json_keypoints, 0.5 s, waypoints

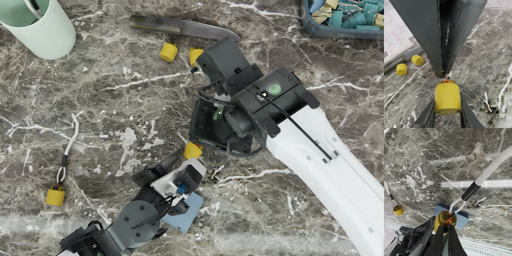R 311 -30 120, -10 35 -93, -28 -91 -31, 7. L 278 -2 91, 72 -57 -40, -68 -69 -24, 31. Camera 225 4 768, 16 -2 -99, -1 -100 2
{"right": {"points": [323.1, -72.8, 231.4, 315.1, -18.0, 124.0, 307.5, -43.0, 115.4]}, "left": {"points": [191.6, 66.3, 138.7, 260.6, -19.6, 84.5, 295.5, 15.9, 96.9]}}

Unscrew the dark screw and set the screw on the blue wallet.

{"right": {"points": [323.2, -75.0, 237.6, 314.4, -23.3, 129.2, 308.5, -42.5, 122.5]}, "left": {"points": [191.6, 66.7, 138.3, 271.5, -7.9, 87.8, 285.1, 6.0, 92.7]}}
